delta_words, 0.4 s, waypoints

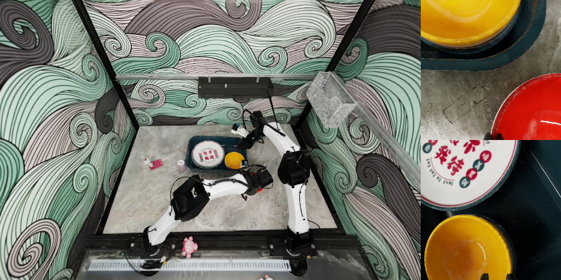R 166 761 591, -51 86 7, 53 24 81, 15. L 170 820 407, 3 83 56, 100 -3 0, 5. Camera 884, 0 76 65, 100 0 0

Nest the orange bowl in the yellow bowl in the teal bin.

R right 59 up 65 near 47 cw 8 tipright 2 open 16 L right 6 up 75 away 3 tipaway 1 tipright 2 close 5
